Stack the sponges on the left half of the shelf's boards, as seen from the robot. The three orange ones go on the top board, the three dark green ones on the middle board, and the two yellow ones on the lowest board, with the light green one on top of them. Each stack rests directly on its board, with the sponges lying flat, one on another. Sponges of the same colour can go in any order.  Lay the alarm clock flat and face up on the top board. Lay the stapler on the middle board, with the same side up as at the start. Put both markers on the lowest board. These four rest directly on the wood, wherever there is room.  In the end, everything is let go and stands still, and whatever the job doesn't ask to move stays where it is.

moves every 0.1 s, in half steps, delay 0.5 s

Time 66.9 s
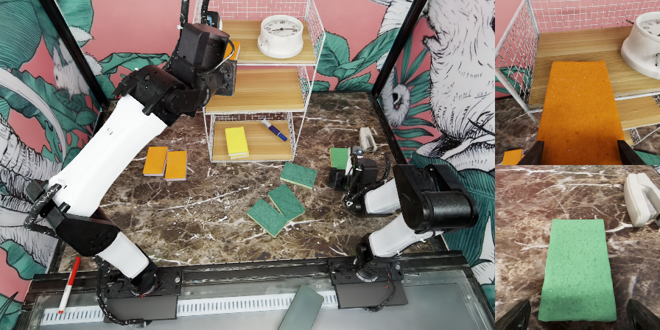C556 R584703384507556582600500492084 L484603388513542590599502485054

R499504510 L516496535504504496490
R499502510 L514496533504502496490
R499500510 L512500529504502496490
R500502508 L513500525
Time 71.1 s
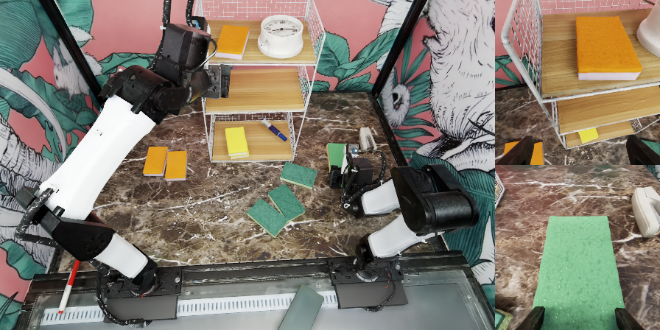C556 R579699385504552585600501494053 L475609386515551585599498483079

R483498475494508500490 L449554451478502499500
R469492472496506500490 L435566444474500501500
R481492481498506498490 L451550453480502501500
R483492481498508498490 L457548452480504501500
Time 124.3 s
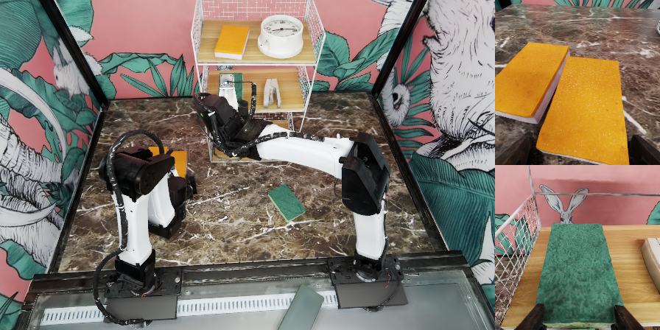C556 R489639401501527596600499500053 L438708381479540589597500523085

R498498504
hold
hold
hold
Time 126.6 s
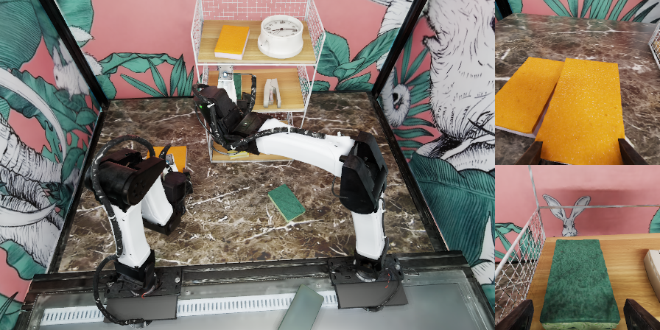C556 R488634403500526597600501500079 L439701382480537591598497522056

R541522448502498506500 L514454469487498509490
R545528444502498506500 L520438469492500508490
R534510458502500508500 L511454475494498508490
R532508460503500510500 L509454474492496508490
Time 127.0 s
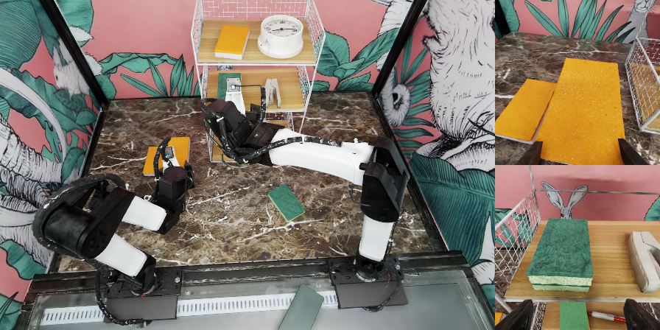C556 R494638393498530595600498503079 L444688379484534593598495518056

R534512458504500508500 L510454472489496509490
R543530448502498506500 L520430471494498506490
R534518458502498506500 L511436477
R534516460502500508500 L509440474498496506490
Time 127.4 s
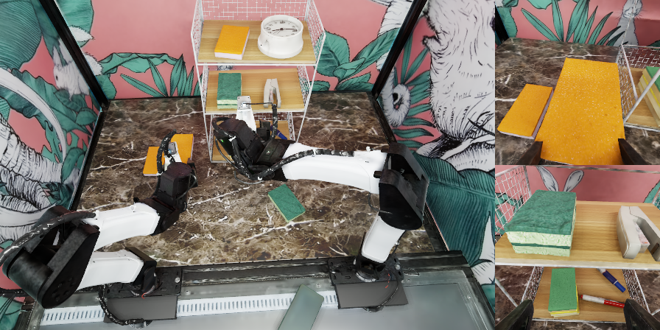C556 R500646386496532595600496505079 L449678376487535593599495516056

R536520460502500508500 L510444472496496508490
R543532450502498506500 L518426473498500506490
R536522460 L509430478
R536522462502500506500 L507430480
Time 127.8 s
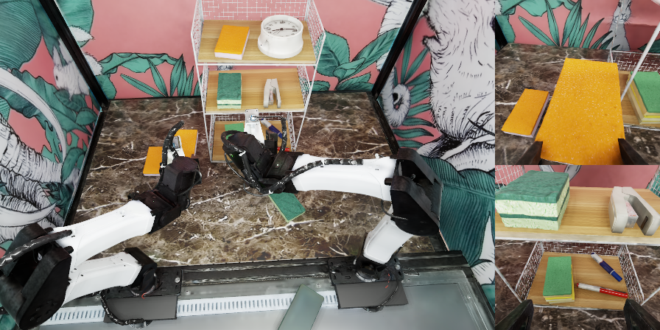C556 R504652380495533594600496507079 L453669373488536592599496514056

R536522462502500508500 L511432481500496506490
R545534452502500506500 L521420481500500506490
R536526462 L511436485500498506490
R536526464502500506500 L509438486500498508490
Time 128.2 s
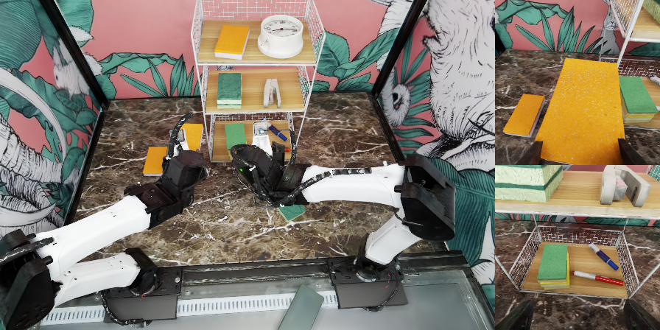C556 R509658375493534594600497509079 L458659370490537592599497512056

R538528462502500506500 L513438487500498508490
R545538454 L523424487500500508490
R536528464 L513436489
R536528466502502504500 L511436491502496506490
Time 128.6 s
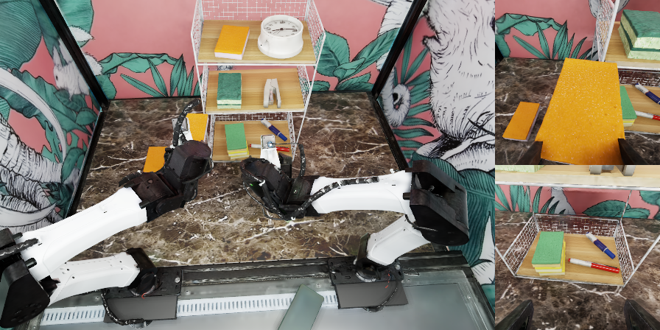C556 R514664369491535593599497511079 L463647369493536593599496509056

R540530464502500506500 L511436491500498508490
R547540455 L523422491502500506490
R540530464 L513434491
R538530466502502504500 L510436493502498506490
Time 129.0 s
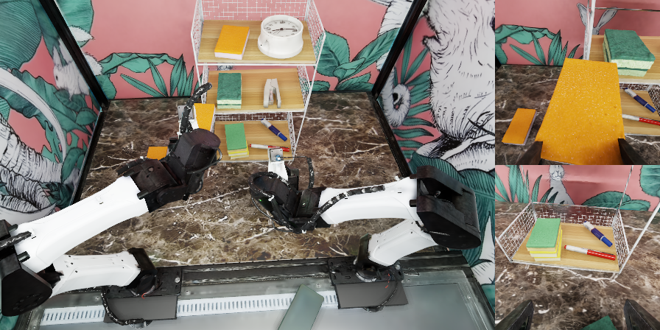C556 R518670364489536592599497513079 L468637368495536593600496507056

R540532466502502504500 L512436495500498508490
R548542459500500504500 L522420495502500508490
R542534468 L512436493502500506490
R544532468 L508438492502500506490
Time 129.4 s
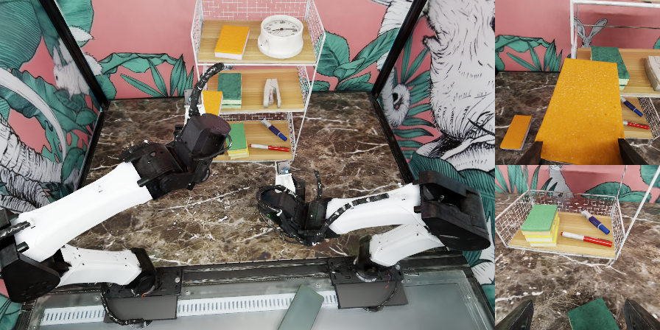C556 R523677358487537592599498515079 L474627368497535594600496505056

R542534468502502504500 L508440494500500508490
R546540464 L516434497500500508490
R546536468 L512440495502500508490
R541528474502504502500 L504454494500500508490
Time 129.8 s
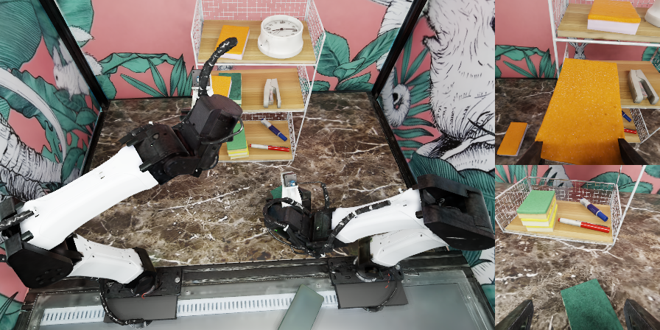C556 R527683353485539591599498517079 L480616369499534594600496503056

R541526478 L498464492499498510490
R543526482502504494500 L498468494500498508490
R541524486504504492500 L496474492500498508490
R541522488504502492500 L494480492502498508490
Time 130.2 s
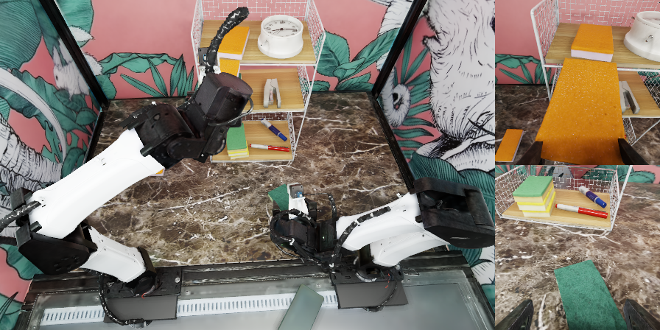C556 R531689348483540590598500519079 L485605370501534594600495501056

R539520490504502492500 L492480492502498508490
R537518490504502492500 L494480494502498506490
R535516492504502492500 L494476494502498506490
R535516492505502490500 L494480494502498506490
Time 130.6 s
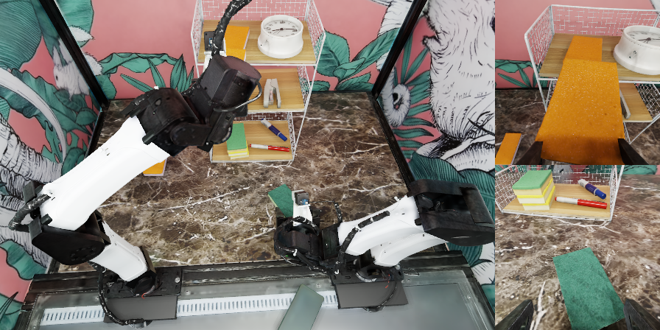C556 R533692344481540590598504519079 L487599370502534594600496500056

R534512496507504490500 L490486491502498506490
R532508498507504490500 L488492491502498506490
R530504500507502490500 L488492491502498506490
R528502502507502490500 L488492491502498506490
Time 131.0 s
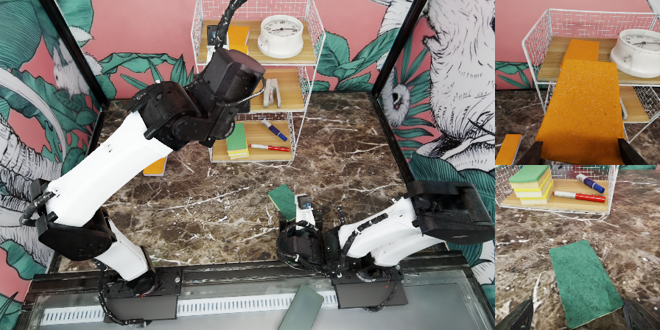C556 R534695343481541589598504520079 L489597371502534594600496500056

R526502501507502490500 L488492491502498506490
R526502501507502490500 L490492493
R524500501506502492500 L490494495
R516498501504500496500 L494496498
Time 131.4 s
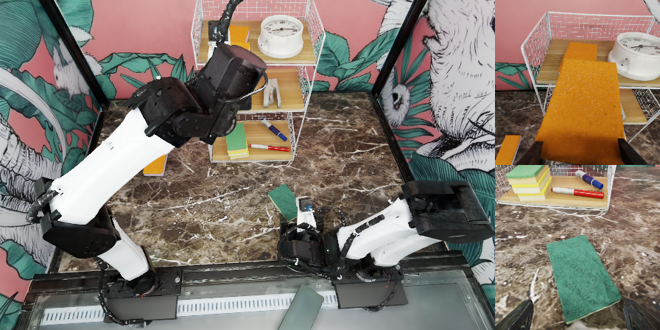C556 R535696342481541589598504519079 L489596371502534594600496499056

R508498500 L496498498
L498496498
hold
hold
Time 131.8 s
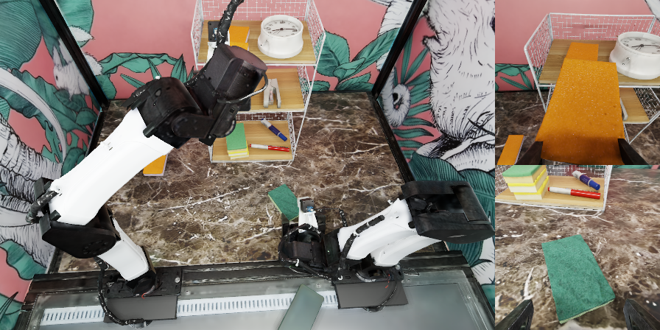C556 R537696342483541590598501519079 L488595370501534594600498500056

hold
hold
hold
R498504502500500500512 L499500514
